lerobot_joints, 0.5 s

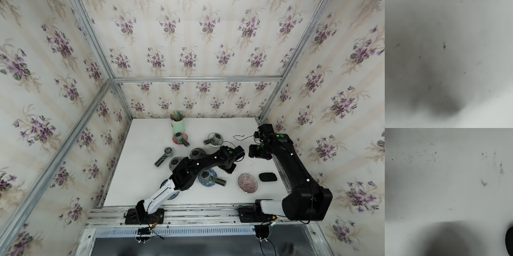R joints -2 79 72 -71 1 5, 269 -311 187, 24 -2 -97, -11 -99 0, 45. L joints -63 145 132 -64 -3 -22, 255 -170 42, 14 -16 -98, -64 -76 3, 31. Camera -122 58 896, 65 -2 -76, -2 -100 1
{"right_j1.pos": -2.4, "right_j2.pos": 78.6, "right_j3.pos": 72.3, "right_j4.pos": -70.6, "right_j5.pos": 1.4, "right_j6.pos": 4.8, "right_grip.pos": 50, "left_j1.pos": -62.9, "left_j2.pos": 145.3, "left_j3.pos": 131.7, "left_j4.pos": -64.5, "left_j5.pos": -2.5, "left_j6.pos": -22.3, "left_grip.pos": 34}

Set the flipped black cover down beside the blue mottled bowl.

{"right_j1.pos": -2.4, "right_j2.pos": 78.6, "right_j3.pos": 72.3, "right_j4.pos": -70.6, "right_j5.pos": 1.4, "right_j6.pos": 4.8, "right_grip.pos": 51, "left_j1.pos": -62.8, "left_j2.pos": 148.0, "left_j3.pos": 130.9, "left_j4.pos": -64.0, "left_j5.pos": -3.5, "left_j6.pos": -22.0, "left_grip.pos": 0}
